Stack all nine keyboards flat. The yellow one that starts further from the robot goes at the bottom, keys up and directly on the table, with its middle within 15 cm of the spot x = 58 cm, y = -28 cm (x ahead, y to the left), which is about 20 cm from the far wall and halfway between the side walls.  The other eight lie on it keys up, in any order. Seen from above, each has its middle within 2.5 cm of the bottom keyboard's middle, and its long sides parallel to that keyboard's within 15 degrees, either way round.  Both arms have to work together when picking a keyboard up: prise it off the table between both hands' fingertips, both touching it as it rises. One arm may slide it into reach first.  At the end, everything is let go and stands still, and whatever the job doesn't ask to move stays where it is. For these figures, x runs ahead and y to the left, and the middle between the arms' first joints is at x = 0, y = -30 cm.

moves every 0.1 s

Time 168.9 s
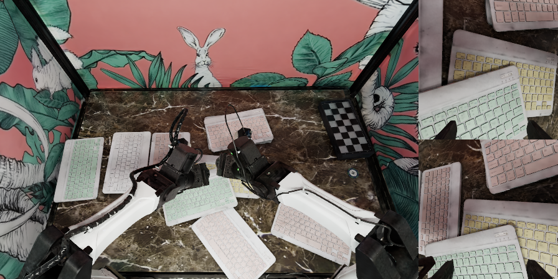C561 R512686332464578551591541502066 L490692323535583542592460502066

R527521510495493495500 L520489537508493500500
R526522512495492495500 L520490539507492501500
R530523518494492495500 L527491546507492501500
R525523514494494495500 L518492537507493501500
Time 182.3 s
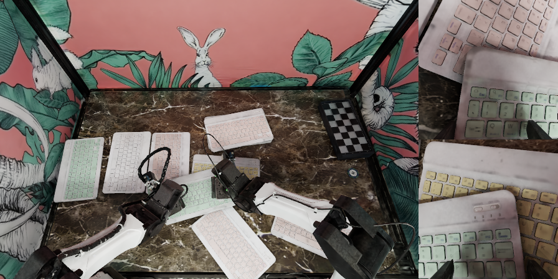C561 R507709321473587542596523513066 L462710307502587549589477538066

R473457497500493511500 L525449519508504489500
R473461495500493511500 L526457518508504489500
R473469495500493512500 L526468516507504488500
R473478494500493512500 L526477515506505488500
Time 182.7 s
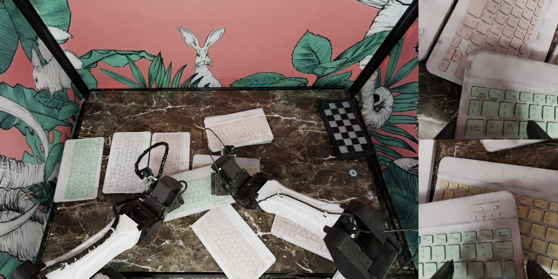C561 R507703322474586543596523513066 L462703308501586551589476538066

R473483494499493511500 L527480515505505488500
R473483494499493511500 L527480515506505488500
R473483494499493511500 L527480515506505488500
R473484494499493512500 L526481515506505488500
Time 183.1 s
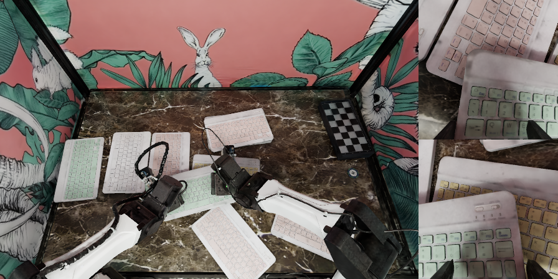C561 R507703322474587542597523513066 L462703308501586551589476538066

R473484494500493512500 L526481515506505488500
R473484494500493512500 L526481515506505488500
R480477496499493512500 L536474518506505487500
R488470498499493513500 L547468522506506487500
R495467501499493514500 L559465527507507485500
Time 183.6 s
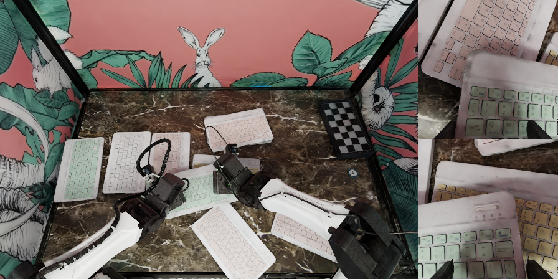C561 R510700324475586543597523511066 L465700310502586552590476537066

R498469502499492515500 L567468529506508484500
R493476498498489515500 L565473526506508484500
R493485496496488514500 L567475527505508484500
R494491495495487514500 L569475530506507483500
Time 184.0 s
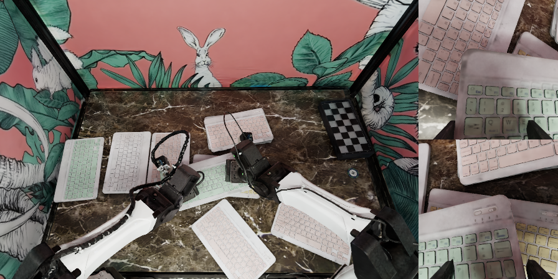C561 R520694330476584548597524507066 L475697315505586551591475534066

R497493496494487514500 L573473534506507483500
R487494490494486514500 L563474529507507483500
R476495484494485514500 L552475523507506483500
R477497488493484514500 L553476526507506483500
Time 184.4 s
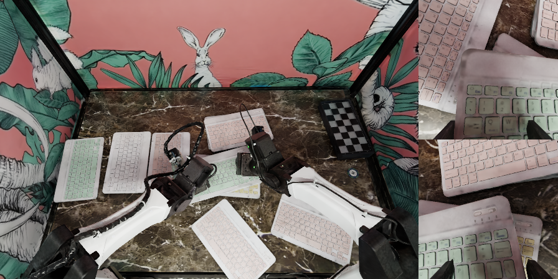C561 R527692334477584549597523506066 L483696319506586550591475533066

R486498496493485514500 L563476534507507484500
R485498495493486514500 L562476533507507483500
R487498499493487514500 L564476534507508483500
R475498493494485514500 L554478525507507484500
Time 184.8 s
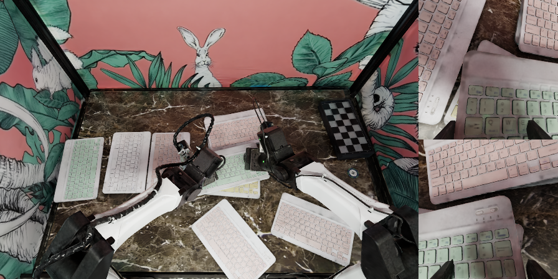C561 R535692339477584549597524504066 L489694326507586551591474532066

R478499502494486514500 L559479533507508484500
R480503509493486514500 L561481538506509484500
R483505517493486514500 L565482545506510485500
R476505508493485514500 L558481537506510484500
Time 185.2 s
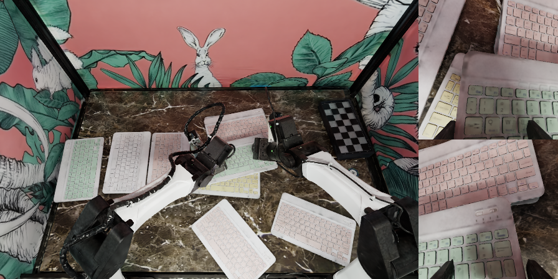C561 R542692348479584550597523502066 L497694335507585551592474530066

R470507508493485515500 L554483538505510484500
R467509510492484515500 L551485541505510484500
R470512519491485515500 L555487550505510484500
R467512508491485515500 L553487538505510484500
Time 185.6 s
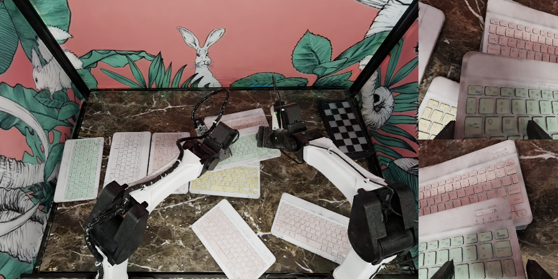C561 R546692359479583551597523501066 L501695346508585552592474529066

R463514506491484514500 L550489537504511484500
R459517508490484514500 L548492538504511485500
R458520518490484514500 L549494547504511485500
R457525519490485514500 L545501548504511485500
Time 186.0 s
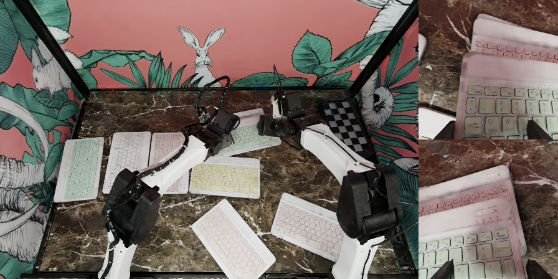C561 R548694371480583552597523501066 L503696358507585552592474529066

R457530515489486514500 L542505543503511486500
R456531509489486513500 L539506537502511487500
R458532503489487512500 L536508531502510488500
R460531497489487512500 L534508523502510489500
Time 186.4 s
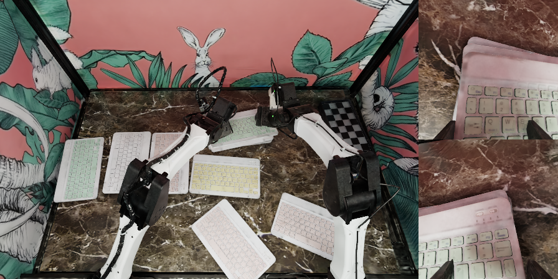C561 R548700382480583551597523501066 L502702370507586551592475529066

R462529492489488511500 L533507516502509489500
R463527490490488511500 L532506514502509489500
R464524488491488511500 L532504512502509489500
R465523486491488511500 L532504509502508489500
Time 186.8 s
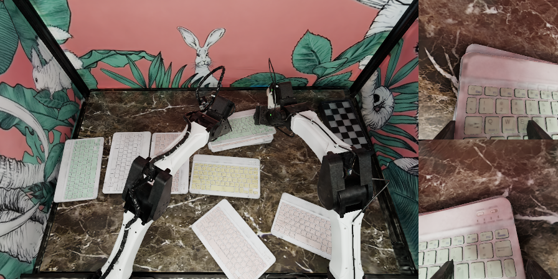C561 R548703385480584550597523501066 L502705373507586551593476528066

R465523485491489511500 L531504507502508489500
R465524485492489511500 L531505506502508489500
R466525485492489511500 L530507507502508490500
R466526485492489510500 L530508508503507490500
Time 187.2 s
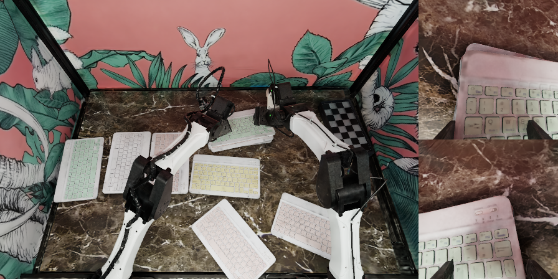C561 R547705385480585549597523501066 L502707373507586550593476528066

R466525486492489510500 L530507509503507489500
R467522486493489510500 L530504509504507489500
R467518486493490511500 L530500509504507489500
R467517486494490511500 L530498508504507489500
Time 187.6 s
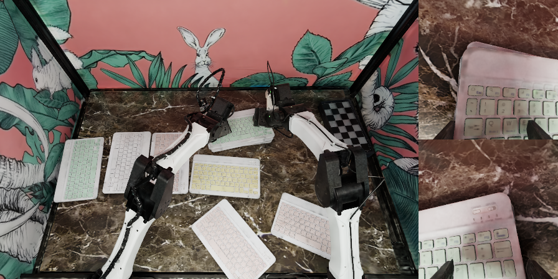C561 R547707385480585549597523501066 L502709373507587549593477528066

R467517486493490511500 L530499508504506489500
R467517485493490510500 L530499508504506489500
R467517485493489510500 L530499507504507489500
R467517485493490510500 L530498507504507489500
R467517485493490510500 L530498507504507489500
R467521485493490511500 L530503507504507489500
R467526485493490510500 L530506508504507489500
R482524489494493507500 L516509508502503494500
R496523492494497503500 L501513507500500498500
R508518493494498501500 L489509504500500500500
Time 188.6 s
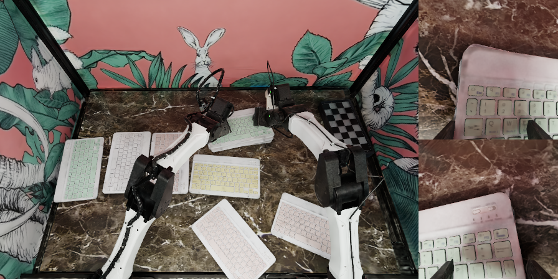C561 R547708386480585549597523501066 L502709374507586550593476528066

R520513495494499500500 L477504502500499501500
R526505496494499501500 L471496500
R530496497494499500500 L466486497
R528487498495500500500 L471474500
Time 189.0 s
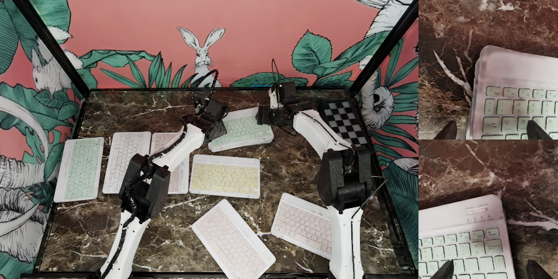C561 R551705387478585548597524501066 L497709373507586550593476528066

R521480496495499499500 L479465501
R515488483494499499500 L493470493499502501500
R514495473494500500500 L501480485497504502500
R519503460493502500500 L508489475496506502500
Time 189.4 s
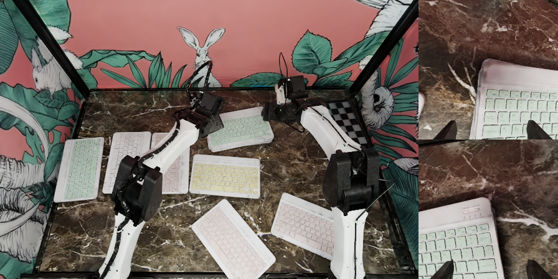C561 R555700384478586547597524501066 L495700374508585552592474528066

R524506454493504501500 L515496468496507502500
R524504463496505501500 L516501467496507503500
R526503466497505501500 L518502468497507502500
R525503466498506501500 L517501471498507501500
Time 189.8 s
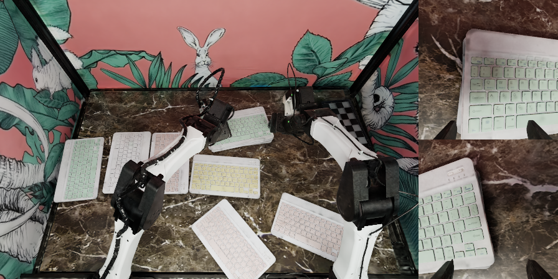C561 R560700371480588544597524496066 L503700364511586549595476521066

R526506459497506502500 L516501471499506501500
R520505470498505502500 L511498480499504501500
R520504471498505502500 L513498480500504501500
R521505469498505502500 L513499478500504501500
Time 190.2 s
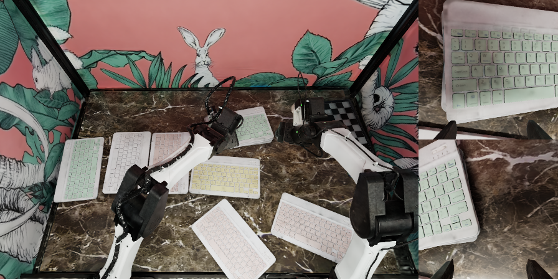C561 R565700361481588544597525492066 L509701357514586548596476515066

R524509458496506502500 L515501472499505501500
R520507468496505501500 L511499478500504501500
R519506469497505501500 L512499479500504501500
R519508466497505502500 L511500479500503501500
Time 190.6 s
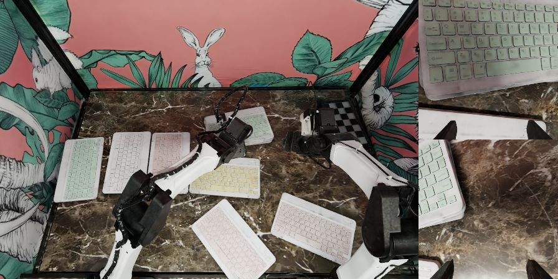C561 R570700352482588544596526488066 L516701349518586547597475508066

R524512455495506502500 L514501475500504501500
R520510466495505502500 L509501480500503502500
R519508467496505502500 L510501479500503502500
R518510464496505502500 L510501479500503502500
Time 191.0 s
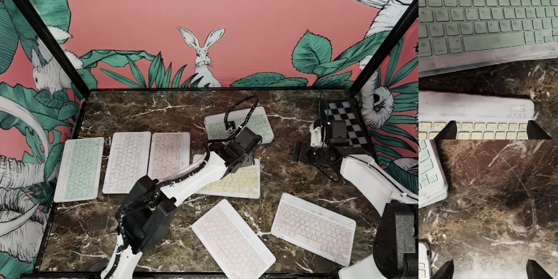C561 R576700342483588544595526483066 L522702342521586546597475502066

R521513452494506502500 L512502475500503502500
R517511464495505501500 L508501480500503502500
R516510465495504502500 L510501479500503502500
R517512461495504502500 L510501479500503502500
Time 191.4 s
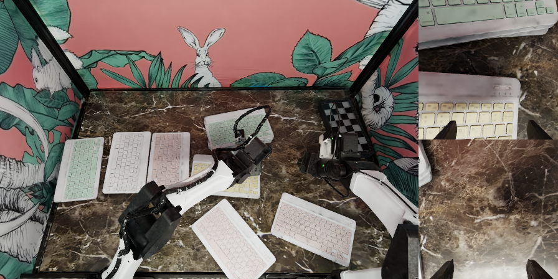C561 R581700332485588544593527477066 L529703335524586545597475497066

R521515451493505502500 L513502475500503502500
R515512461494503502500 L507502481500502502500
R513512461494502502500 L508503480500503502500
R514514456493502502500 L508503480500503503500
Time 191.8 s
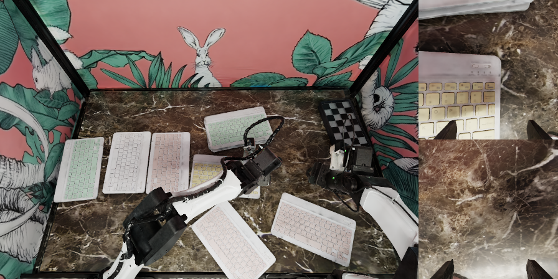C561 R586700323487588545592528472066 L535703327527586543596475492066

R517517447491504502500 L512504476500504503500
R512515458492502502500 L508503481500502503500
R510515458492502503500 L510505480500503503500
R511517453491502504500 L510506481500503503500
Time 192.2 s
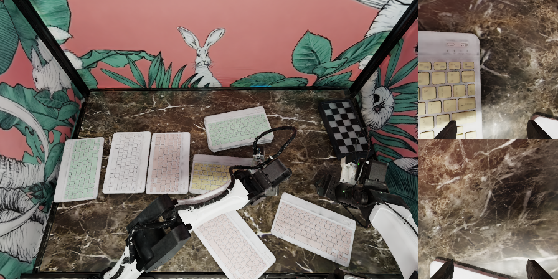C561 R592701313489589545590528467066 L541703320529586542596474486066

R514518444491503504500 L513507478500504503500
R508515455491501504500 L509507484500502503500
R505515456491500504500 L512509483500503503500
R505516453491500505500 L513510483500503503500
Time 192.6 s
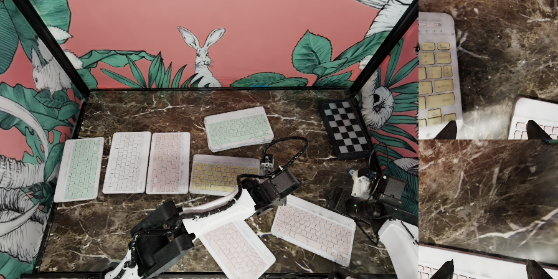C561 R598702303492589544588527462066 L547702312532585541594473481066

R508518445491502505500 L516514480500503504500
R503516455491500505500 L511517484499502505500
R498516459492498506500 L509520484499502506500
R496515462492498507500 L504521488499502506500
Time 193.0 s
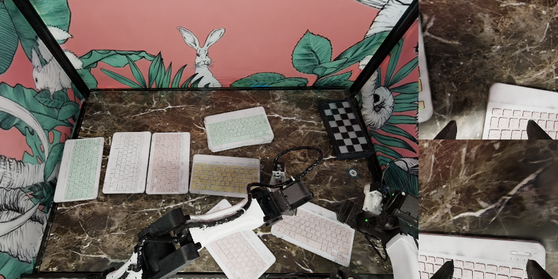C561 R604703293494590542587526457066 L554702306536584540593472475066

R497515460493499507500 L503520488499502506500
R495514464493499507500 L502520489499501507500
R491513470494497507500 L502519491499501506500
R488513474494497508500 L499519493499500507500
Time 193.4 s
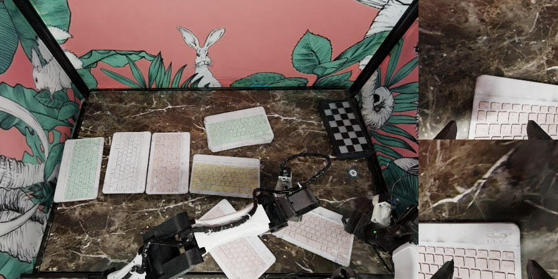C561 R607704286495591541586525454066 L558702302538584539592471473066

R487512477495497508500 L496519495499500507500
R487512478495498508500 L495519496499500507500
R487511479495499508500 L495520496499500507500
R487511480495499508500 L495520496499500507500
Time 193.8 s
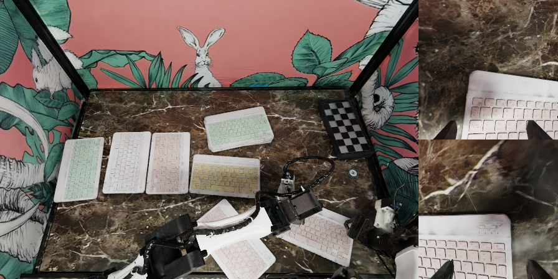C561 R608704282495592539586524454066 L559702300539584538591471471066

R487511480496499508500 L496520496499500507500
R486511482496499509500 L494520497499500507500
R485510485496499509500 L493519499499499507500
R483509489497498509500 L491519501499499508500
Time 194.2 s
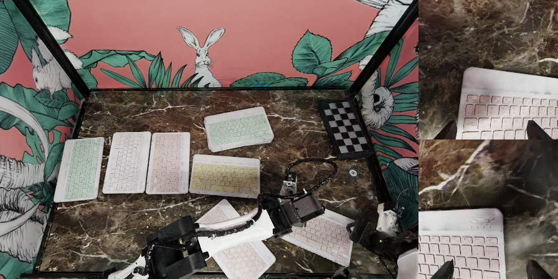C561 R609705280496592539585524454066 L560703299539584538591471470066

R483509490497498509500 L491519502499499507500
R483509490497499509500 L490519501499499508500
R484509490497500509500 L489519501499499508500
R486508491497500508500 L490517501499499507500
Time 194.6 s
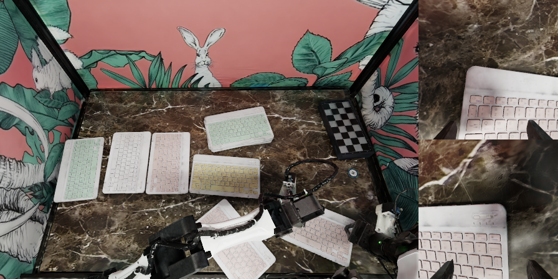C561 R608706279492592538585526454066 L559705299536586537592474471066

R489506494497500505500 L493511501499499505500
R494503497499499503500 L496504502
R498501499 L499499502
L500498502
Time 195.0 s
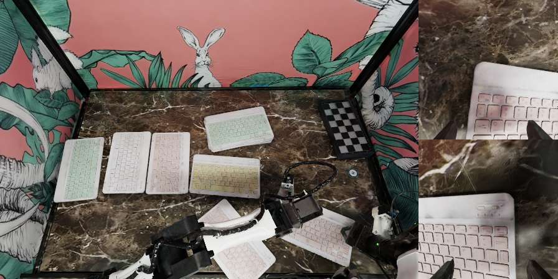C561 R605707278488592537584529454066 L558708298533587537593477471066

hold
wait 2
R501506501 L501503501
R501512501 L500508502
R501514500 L500512501
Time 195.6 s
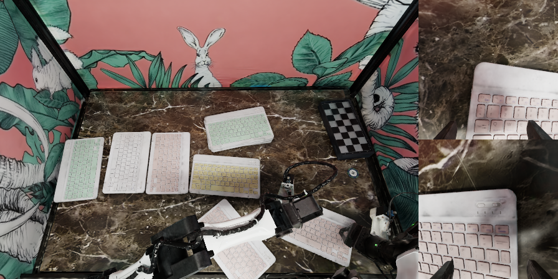C561 R604709277486592535584530454066 L558708298533587537593477471066

R503512502 L501515501
R505508504501500497500 L499519500
R505507504501500497500 L497521499
R503507502 L494522497499500502500
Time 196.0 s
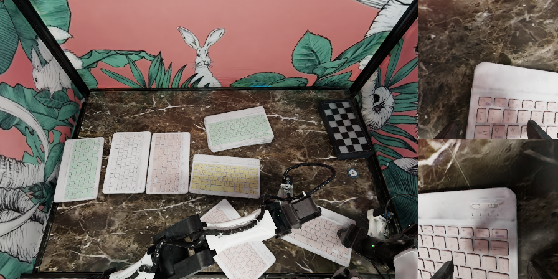C561 R604712277486592536584530454066 L558711298533587537593477471066

R502507499499501499500 L494520497498500503500
R500508496498501500500 L493519496497500503500
R498508494496501501500 L492519495497500504500
R497508494496500501500 L490522493496500504500
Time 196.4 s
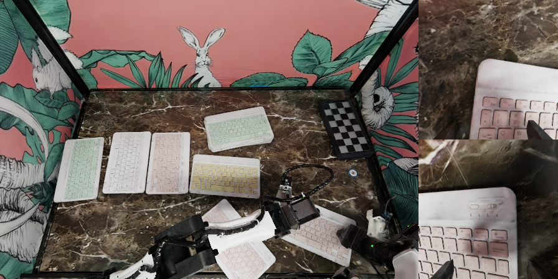C561 R604713277487592536584530454066 L558713298532587537593478471066

R498508495497500500500 L488525492495500505500
R492507497497500500500 L494525489495500505500
R487507499497500501500 L500524486495501504500
R483508498497500504500 L506521484494502502500
R482506498498501506500 L510518482494503499500
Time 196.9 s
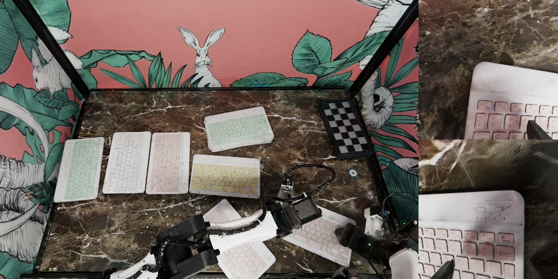C561 R603713278488592536585529455066 L559713298532587537593477472066

R481506496498501509500 L511514480493505498500
R478505496499500510500 L514511479493505496500
R476504496499500511500 L517508478493506495500
R474503497500500512500 L519505478494506493500
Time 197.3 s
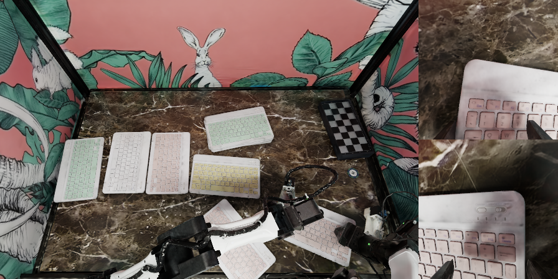C561 R603713278487592537584529455066 L561713298533587537593476472066

R476500500501499512500 L523494482496506491500
R478497502502499511500 L526486484497506489500
R479497502502498511500 L527485485498506488500
R479491503503498511500 L528476485498506488500
R480484504503498510500 L529468486499506487500
R480475504503498510500 L529459486499506487500
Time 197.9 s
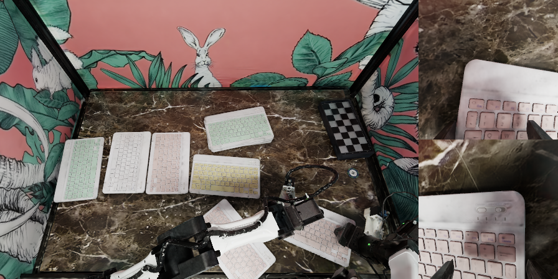C561 R602712278487592536584530454066 L560712298533587537593477472066

R482467505504499510500 L529451486499506486500
R481473505504498510500 L529454486499506486500
R479483503503498511500 L527460485499506487500
R478491502502498511500 L526464485499506487500
